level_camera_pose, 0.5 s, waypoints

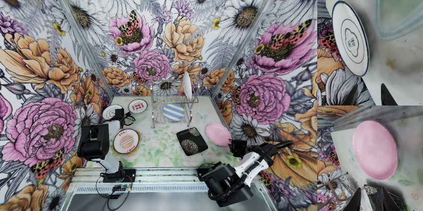R 487 664 237, 5 71 70, -7 70 -71, 31. L -365 737 454, -53 68 51, 47 73 -49, 34. Camera 796, 0 76 65, 100 0 0
R622666309505571570493570429031 L409684363447568551547573451034

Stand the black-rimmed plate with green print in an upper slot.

L409681370445560558540580455034
